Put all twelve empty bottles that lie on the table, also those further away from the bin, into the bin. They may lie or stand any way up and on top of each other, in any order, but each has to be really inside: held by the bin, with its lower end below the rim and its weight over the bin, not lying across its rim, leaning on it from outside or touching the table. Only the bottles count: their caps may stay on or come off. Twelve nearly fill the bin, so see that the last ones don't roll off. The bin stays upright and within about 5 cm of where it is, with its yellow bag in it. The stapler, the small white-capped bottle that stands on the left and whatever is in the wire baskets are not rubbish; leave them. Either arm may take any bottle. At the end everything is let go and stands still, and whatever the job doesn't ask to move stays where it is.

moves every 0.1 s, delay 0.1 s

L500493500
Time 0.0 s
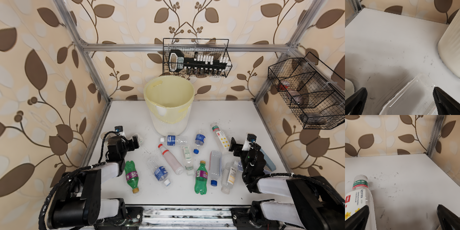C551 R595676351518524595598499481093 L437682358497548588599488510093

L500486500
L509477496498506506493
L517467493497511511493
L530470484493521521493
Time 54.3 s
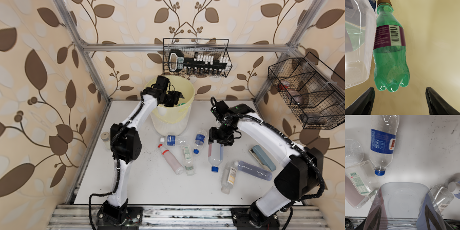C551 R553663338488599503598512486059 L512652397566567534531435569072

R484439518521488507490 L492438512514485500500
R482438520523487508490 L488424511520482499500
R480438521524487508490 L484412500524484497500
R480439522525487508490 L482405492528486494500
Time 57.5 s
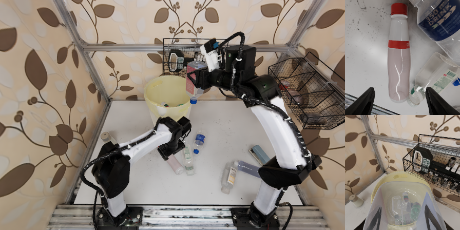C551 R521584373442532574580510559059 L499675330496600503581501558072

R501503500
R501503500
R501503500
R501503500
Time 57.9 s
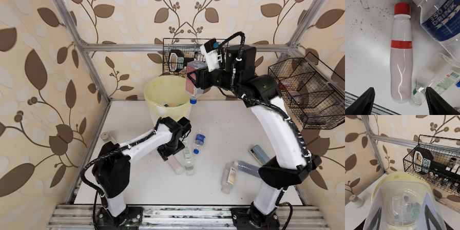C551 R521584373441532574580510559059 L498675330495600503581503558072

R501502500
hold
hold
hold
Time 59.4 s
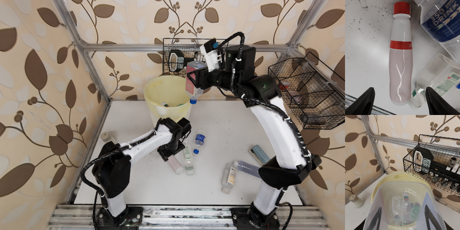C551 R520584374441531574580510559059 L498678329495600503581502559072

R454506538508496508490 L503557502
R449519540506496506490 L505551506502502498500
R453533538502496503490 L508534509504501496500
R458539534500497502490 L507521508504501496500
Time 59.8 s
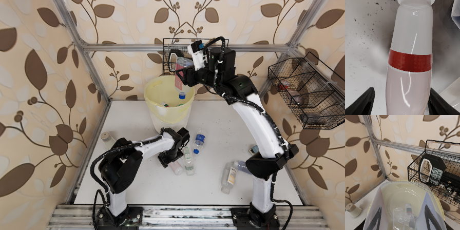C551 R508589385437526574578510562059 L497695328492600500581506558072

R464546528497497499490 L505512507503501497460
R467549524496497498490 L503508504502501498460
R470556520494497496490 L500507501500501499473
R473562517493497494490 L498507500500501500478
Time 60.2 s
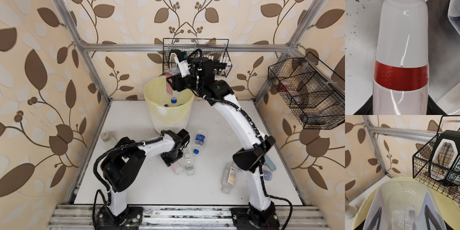C551 R498606394437532570576511564059 L499698330495600503581502558048

R478562512491498493490 L498507500500501500478
R481565509490498492490 L498507500500501500478
R486562505489498492490 L498498499
R491558502488498491490 L498490499
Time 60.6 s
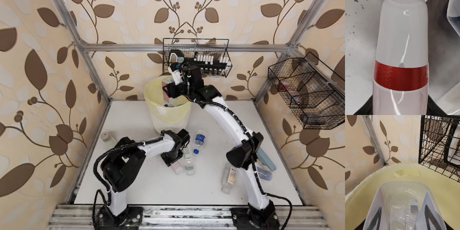C551 R493622397438542566576512564059 L499698330495600503581502558048

R494547499490499492490 L498479499
R495536498492499494490 L498468499
R496523498495499496521 L497452501501501499490
R495518498496499497521 L495440502503501497490
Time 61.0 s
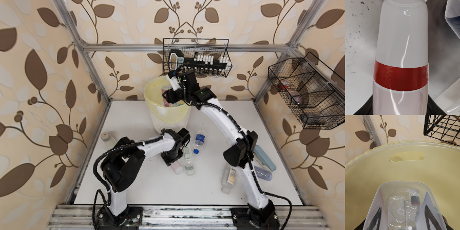C551 R493633397440551562576513563060 L499695330494600502581504558048

R495516499497499498517 L488429503505500496490
R494514499498499498500 L481425504507500496490
R494506500500499500500 L474425506509499496490
R494497501502499501500 L470426508510499496490
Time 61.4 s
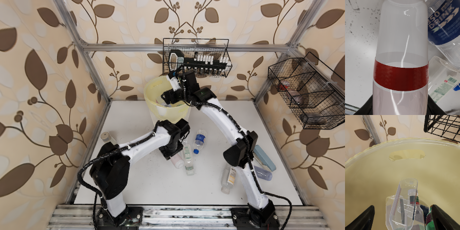C551 R493634397441552562577513563078 L498676332500600508581495559048

R497485508509494503500 L468428510512499496490
R500473515516489505500 L468429513514499496490
R515457511519486504500 L468430516516499496490
R531446506519485503500 L469431518518499496490
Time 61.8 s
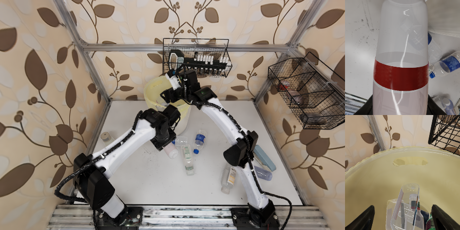C551 R492630398436546561572510569078 L491655336506598520578483560048

R549448488507491501500 L471432522520500496490
R559447471498496500500 L473432524521501496490
R563464455484503499500 L476433529522502496490
R563486448474509498500 L480433533523503496490
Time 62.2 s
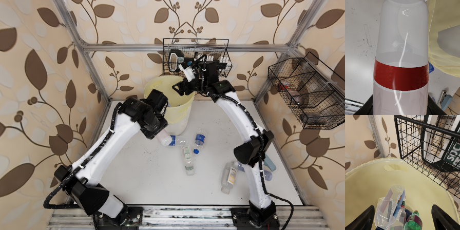C551 R509616399433542561569506572078 L483636344511592537575468558048

R559518448464515497500 L485435537524505497490
R558541450457519497500 L489439542524507498490
R553558455453524496500 L495444547524509499490
R552563459453528495500 L499447551525510500490
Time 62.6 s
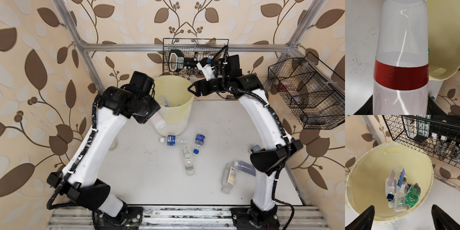C551 R525612385439555557576521562078 L478619353515583554574454549048

R544570464455530494500 L503445552527511500490
R537574467457531493500 L505441553529512500490
R529578472460531491500 L505441550529512500490
R524578478464532489500 L505442548529511500490
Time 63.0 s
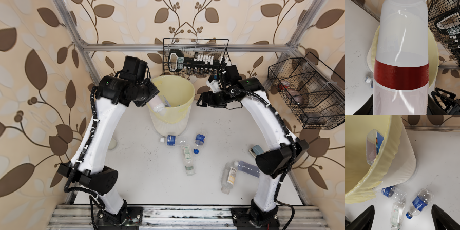C551 R539635374457582537590537522078 L478605370520568570577445532048

R518581483467531488500 L505449539526510500490
R514588487467531487500 L505453534524509500490
R509585488471527487500 L504459525520508500490
R508577488475524487500 L503463519518506500490
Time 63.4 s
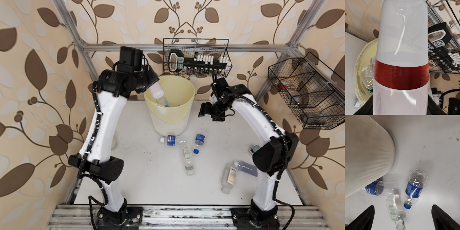C551 R544657370473594520594530485078 L479596382524555580580442516048

R507556489482519489500 L501470511514505500490
R506540492487515491500 L500474506511504500490
R505526494491510493500 L500476505510503499490
R504519494493506494500 L499479504509502499490
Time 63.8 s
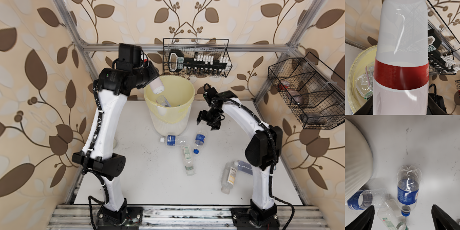C551 R545671368482598508592520467078 L479593385526550582580441510048

R504515493494504495500 L499482502508502499490
R504513493495503495500 L499482502508502499490
R503512493495502495500 L498483501507501499490
R503513493495501495500 L498483498506501499490
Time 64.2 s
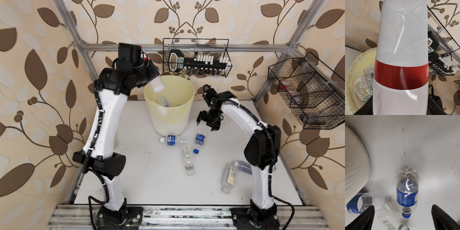C551 R545673368483598507591518462078 L480592386527548583581441508048

R503512493495501496500 L499486497504501499490
R503508495496501497500 L499489495503500499490
R503504496498501498500 L499491495
R502501497 L499495497
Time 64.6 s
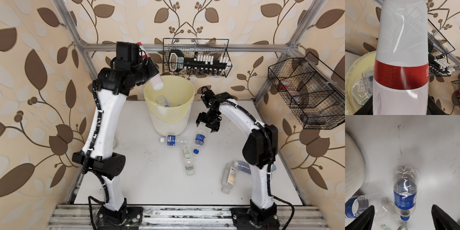C551 R545676367487599504591514461078 L479588386528544585580440504048

R501500498
L500505502
L500505502
L501505502
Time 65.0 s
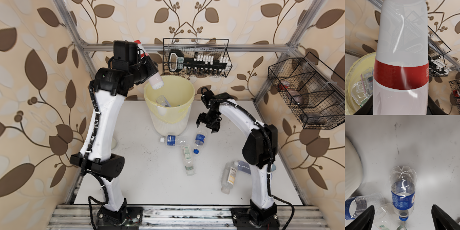C551 R546677366488599503591512460078 L479586385529542586580440503048

L501505502
R500498500 L501505501
R500497501 L501505502
R500497501 L501505502
R500497501 L501505502
R499497501 L501505501
R500497501 L500505502
R500497501 L500504502
R500497501 L500504502
R500497501 L501504501
R500497501
R500497501
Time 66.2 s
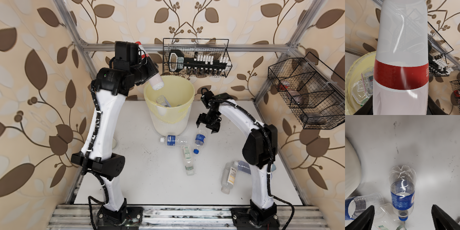C551 R546677366488599503591512460078 L479588386529544585580440504048

R500497501 L500498499
R499497501 L500497499
R500497501 L499497499
R498507501 L503503502498497497490
R496517502500499500500 L507508505496495494490
R494537502 L514521511491487487490
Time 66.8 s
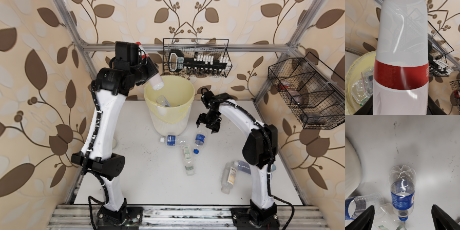C551 R546677366488599503591512460078 L479588386528544585579439506048

R492553503500498500500 L522532517487481482490
R491559504 L529545522485475477490
R491557507 L529553525483471475490
R491545509 L526559524484469478490
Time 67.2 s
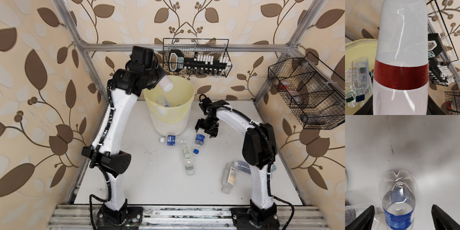C551 R545689365488599502591512461078 L488598391523551583566429525048

R493539506 L525561525486470480490
R495530503499499500460 L522565519487481494490
R497525501498499500460 L519566515488492505490
R498524499497499499471 L514567510488509517490
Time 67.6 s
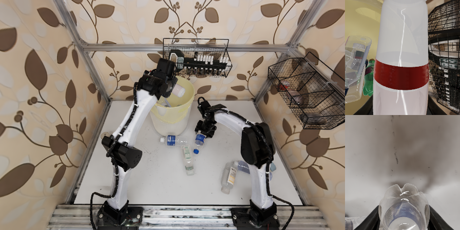C551 R543694368486599506591515462054 L497619397513562577547428550048

R499524497496499499482 L511568505487521525490
R500524497496499499482 L507560498487532529490
R500523496496499498482 L505554493487539530490
R500515496496499498490 L501543489488539526490
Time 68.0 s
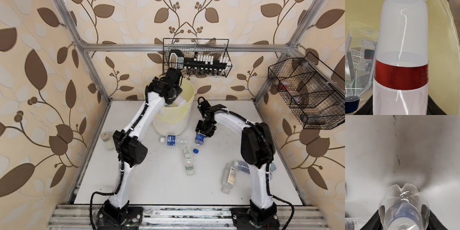C551 R543694368486599506591515462049 L502639399512574566569446548048

R501506496495499498490 L496532488490536522490
R501498496496499498490 L495521489493528516490
R500490496496499498490 L496515490494522512490
R501478496497499499490 L498512492496515508524
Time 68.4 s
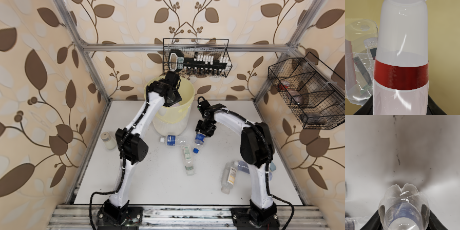C551 R543694368486599505591515462049 L502647397516582555589464527048

R501469497499499500490 L499511494496510506524
R502458496501498501490 L498509496497506504519
R503448495503497502490 L498507497497504503500
R503436496507495503490 L499504499498499501500
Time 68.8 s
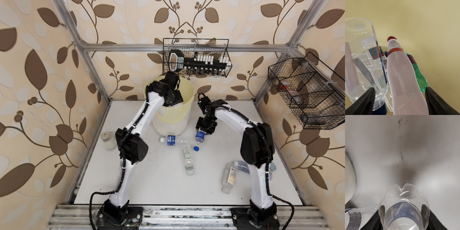C551 R543688368487599505591514462049 L502648395518583552593468520070

R502428497511493504490 L500501500500495500500
R501428497514491504490 L500493504502485494500
R499431497515490503490 L499485509505477489500
R497435497517488502490 L490466516508470479500
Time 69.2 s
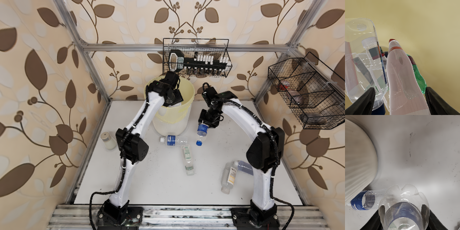C551 R543667368482597515593522469049 L502648396517583554591466525070

R494436498519487502490 L483449520511467472500
R491436498521486501490 L476426513515471471500
R490434500523486501490 L470404505519476472500
R488434502525485500490 L470396484521484481500
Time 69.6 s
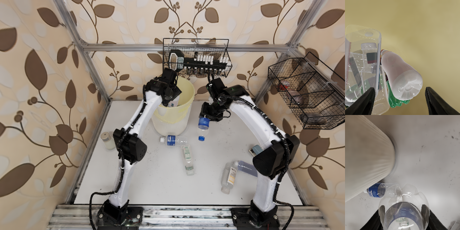C551 R541649368477593530595529485049 L498639401518575564572446544070

R487435503526485500490 L475399467521491489500
R484435506528485500490 L482424447515497500500
R481435509529486500490 L488444437511502508500
R478434511530486501490 L497476427506506516500
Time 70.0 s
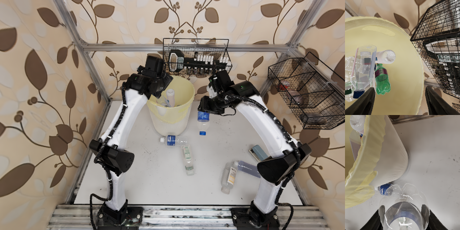C551 R537633368471585545595530506049 L490611391518561577561431539071

R477433511531487501490 L501497424502509521500
R476432511532487502490 L506520427499511522500
R475430511533487502490 L509531434498512522500
R474428511533488502490 L513547444496512521500
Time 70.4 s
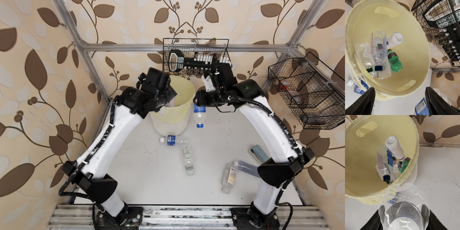C551 R529618370464572559593526526049 L493612365517564575577444531071

R474427511533489503490 L518553452495512519500
R475434511531491503490 L522558461493511518500
R476445512528492502490 L524560466492509517500
R479457512523494501490 L526562471490508517500
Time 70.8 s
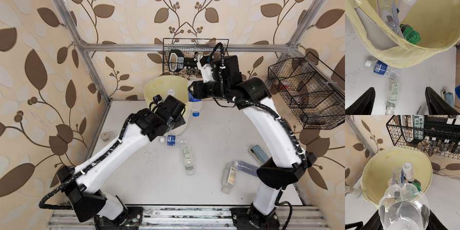C551 R522600371454553571588518543049 L501632348515575564591464522071

R481461511521495502490 L528569474488507518500
R484469511517497502490 L529575476487505519500
R487477511514498502490 L527577475486504519500
R490482510510499502490 L522566478488502517505
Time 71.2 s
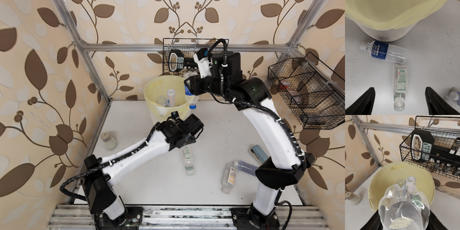C551 R517592372450542576586511550049 L513654339507586551597483515071

R492486509508500502490 L517557481490501515505
R493489508506500502490 L511539485493500511500
R494491507505500502490 L508524489496499508500
R494491507505500502490 L504509493498499504500
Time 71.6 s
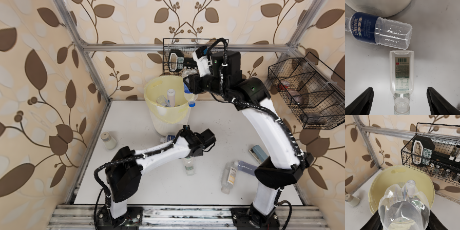C551 R517590372450539577586509551049 L520674333496591541599499512075

R494491508505500502490 L500502496499498503500
R495492506504500502490 L497500497500498503500
R497494504503500501490 L497500497500499503500
R499496501 L496501497500499503500
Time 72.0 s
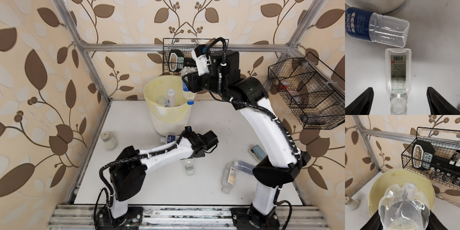C551 R515589374449536578585509551049 L522675333496591541599499512075

R500497500 L496501497500499503500
L496501497500499503500
L497500499
L498500500
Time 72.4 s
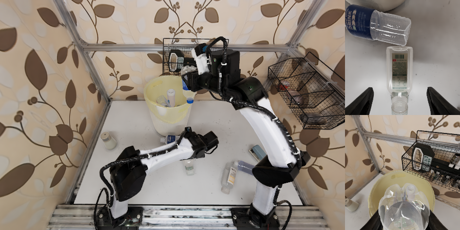C551 R515587374449534579585508551049 L521675332494592540599501513075

R500503500 L498499501
R500503500
R500502500
R500502500
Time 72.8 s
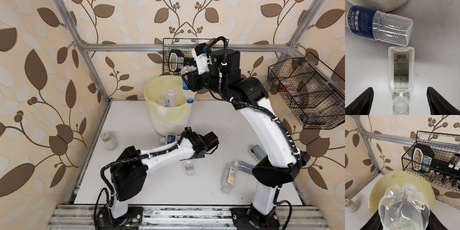C551 R515587374449534579585508551049 L521675332493591540599502513075

R500502500
R500502500
R500502500
R500502500
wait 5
R496499505502500501490 L500509502
R492497511504500502490 L500518505
R482496524508499504490 L499538510
R474494536512499505490 L499555514
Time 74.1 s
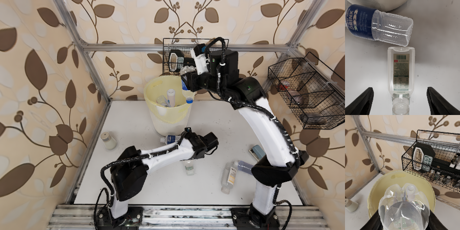C551 R514589376449534579585508552049 L521677332493591541599502513075

R468506543512499504490 L499560517
R467517545511498501490 L500555518
R472532538506498497490 L504535516501502497500
R476540532503498494490 L506521512501502497500
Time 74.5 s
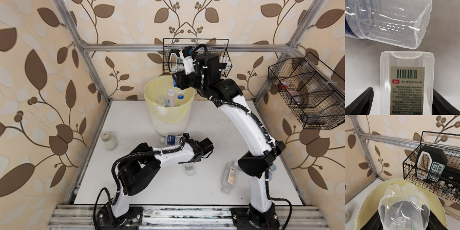C551 R504597389448530580585505553049 L519695335490591539599505514075

R482547524499498492490 L505512508501502497460
R485551519496498490490 L502511505500502498460
R489557514493498488490 L498510503499501500472
R491561510491498487490 L497511503498501500476
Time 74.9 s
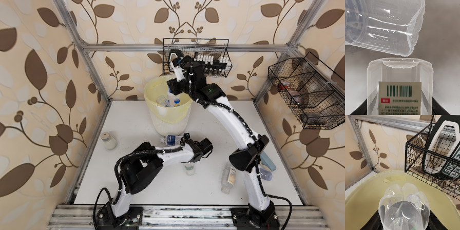C551 R498614397450538578584499554049 L521697337493591541599502513053

R496555504491498488490 L497510502498500500476
R498544500492498489490 L497510502498500500476
R500531499494498492490 L498501501
R500525499495499494490 L498492499
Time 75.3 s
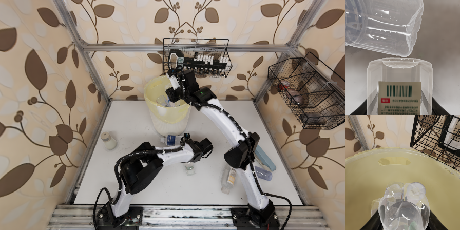C551 R497630399454550573582494556049 L521697337493591541599502512053

R500517499496499496527 L498481499
R500510499498499497527 L498471500
R500505499499499498520 L495455500501500498490
R500503499 L489444498502501496490
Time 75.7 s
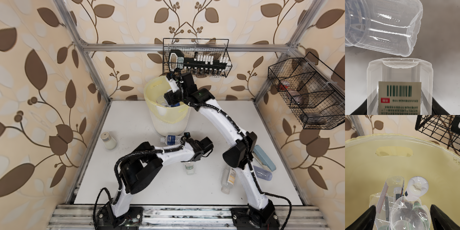C551 R497634398455554571582492557074 L521695337492591540599504512053

R500494500501500501500 L479433496506502494490
R500485500503501504500 L472428496509503492490
R504467496505502508500 L464432495511503493490
R508449492506503512500 L461437496513503496490
